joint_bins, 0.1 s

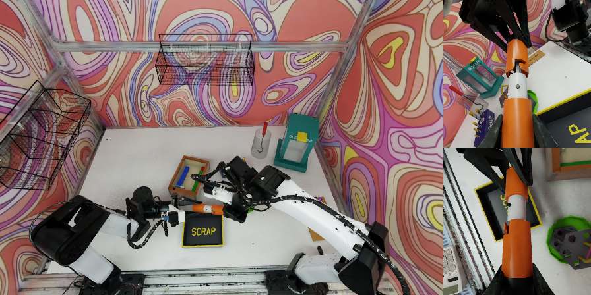R joints 46 75 71 -65 -11 -20, 174 -79 192, 9 37 -92, 93 -37 -6, 28. L joints -31 93 18 70 58 44, 208 22 148, 5 -100 -5, -78 -1 -63, 28. Camera -124 -49 874, 64 -2 -77, -3 -100 0

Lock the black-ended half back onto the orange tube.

130 130 128 130 129 130 0 128 128 128 128 128 128 0
